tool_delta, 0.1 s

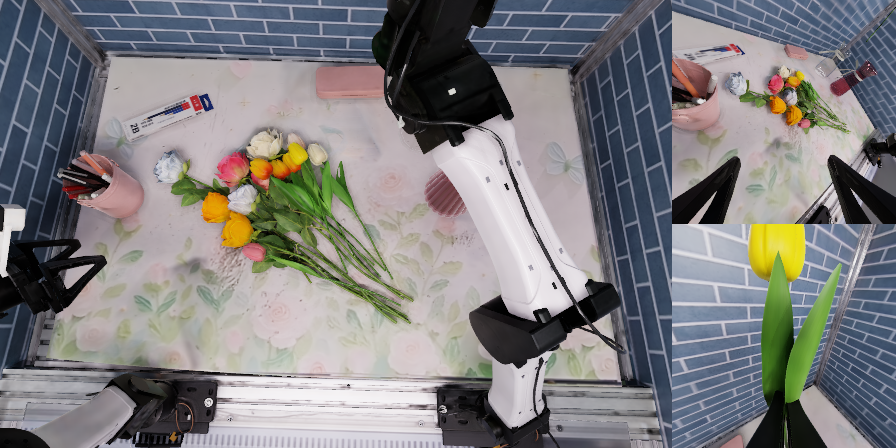R 165 297 410, 54 1 84, 83 -11 -54, 2. L -386 552 102, 61 54 57, 79 -49 -37, 92. Camera 747, 1 96 26, 100 -1 0

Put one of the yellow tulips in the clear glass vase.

R499497517496505506498 L500500500500500500500
